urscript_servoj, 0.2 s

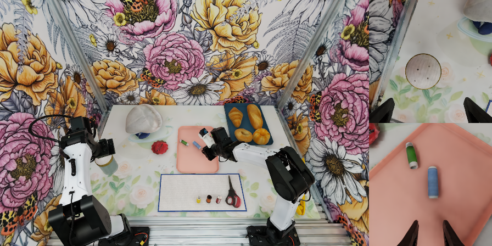R joints 31 106 62 -7 -6 -6, 385 -55 55, 48 41 -78, 63 -78 -2, 33. L joints 23 78 73 -61 1 2, 285 420 194, 38 13 -92, 34 -94 0, 92. Camera -131 53 886, 65 0 -76, 0 -100 -1
servoj([0.5324, 1.8542, 1.0789, -0.1219, -0.1087, -0.1003]) # right
rq_move(165) # right
servoj([0.3948, 1.3567, 1.2722, -1.0696, 0.0124, 0.0387]) # left
rq_move(3) # left

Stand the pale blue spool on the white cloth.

servoj([0.5190, 1.8478, 1.0630, -0.0104, -0.1328, -0.1305]) # right
rq_move(162) # right
rq_move(0) # left
